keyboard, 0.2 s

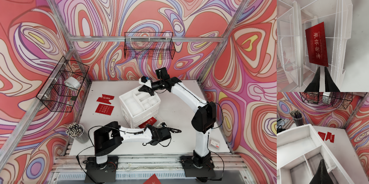R 12 610 515, -89 44 4, -2 -13 99, 0. L 73 812 316, -6 79 61, 51 55 -66, 9. Camera 879, 0 77 63, 100 0 0

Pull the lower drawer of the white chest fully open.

L> d14 s17 e1 x1
